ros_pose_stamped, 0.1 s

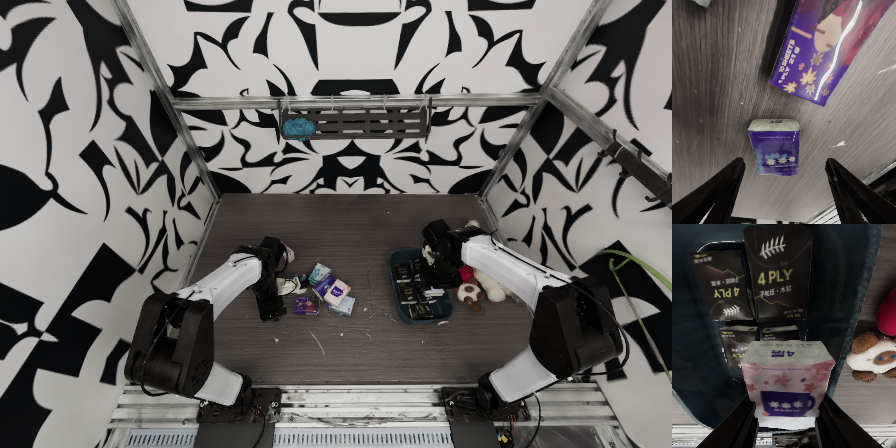R 285 -223 79, 2 -2 -100, 5 -100 2, 43. L 241 253 51, -5 2 -100, -93 -37 4, 80. Camera -54 65 801, 63 0 -78, 0 -100 0
right_pose: {position: {x: 0.2849, y: -0.2231, z: 0.0794}, orientation: {x: 1.000, y: 0.027, z: 0.008, w: 0.011}}
right_gripper: {position: 0.0435}
left_pose: {position: {x: 0.2411, y: 0.2526, z: 0.0508}, orientation: {x: 0.826, y: -0.563, z: -0.024, w: 0.007}}
left_gripper: {position: 0.0799}

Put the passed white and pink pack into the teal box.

right_pose: {position: {x: 0.2840, y: -0.2229, z: 0.0543}, orientation: {x: 0.999, y: 0.031, z: 0.002, w: 0.014}}
right_gripper: {position: 0.0324}
left_pose: {position: {x: 0.2536, y: 0.2457, z: 0.0279}, orientation: {x: 0.838, y: -0.546, z: 0.001, w: 0.000}}
left_gripper: {position: 0.0813}
